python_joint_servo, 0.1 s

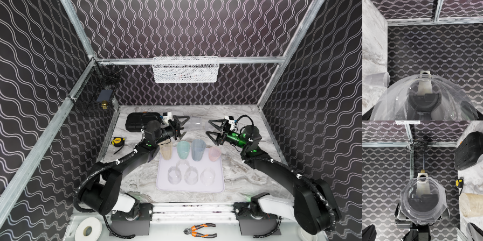R joints 19 70 37 34 -41 90, 314 -81 288, 50 87 1, 2 1 -100, 93. L joints -27 82 45 38 34 -90, 346 29 285, 50 -87 0, -1 0 100, 83. Camera -123 58 881, 63 0 -77, -1 -100 -1
right.servo_j([0.330, 1.225, 0.638, 0.600, -0.722, 1.564])
right.gripper.move(0.093)
left.servo_j([-0.467, 1.435, 0.781, 0.662, 0.599, -1.566])
left.gripper.move(0.083)

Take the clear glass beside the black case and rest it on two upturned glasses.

right.servo_j([0.335, 1.232, 0.645, 0.603, -0.718, 1.563])
right.gripper.move(0.094)
left.gripper.move(0.078)
